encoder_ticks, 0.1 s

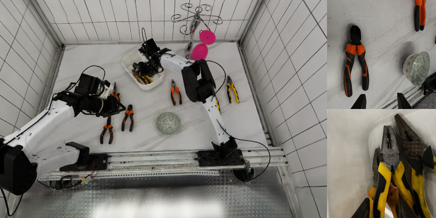R joints 32 140 115 -33 -18 20, 469 58 45, 25 53 -81, 37 -83 -42, 34. L joints -21 61 40 -41 28 -32, 200 139 130, 21 -58 -78, -2 -80 59, 35. Camera -183 -34 845, 47 -2 -88, -4 -100 1
2412,3645,3353,1667,1843,2273,34,1805,2738,2499,1582,2363,1680,35

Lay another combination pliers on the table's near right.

2415,3646,3357,1667,1840,2277,34,1805,2738,2499,1582,2363,1680,36
